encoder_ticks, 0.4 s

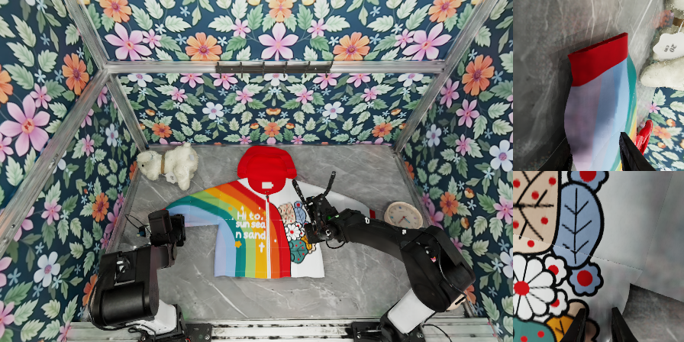R joints 33 97 54 -27 6 17, 307 -129 26, 34 9 -94, 26 -97 0, 25. L joints 11 88 24 25 9 -83, 353 348 28, 77 0 -64, 64 0 77, 42. Camera -94 77 902, 61 -1 -79, -1 -100 0
2426,3148,2658,1744,2120,2237,25,2170,3054,2319,2327,2148,1100,42

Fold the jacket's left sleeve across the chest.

2426,3148,2658,1744,2120,2238,0,2170,3083,2228,2621,2163,1068,41
